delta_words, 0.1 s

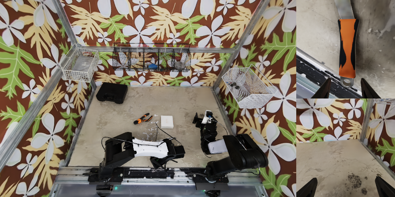R 387 755 458, 25 14 96, 97 -5 -24, 95. L 55 849 182, -18 98 -1, 83 15 54, 50. Camera 885, 0 78 63, 100 0 0

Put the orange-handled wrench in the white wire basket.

L left 2 down 14 away 2 tipaway 0 open 1
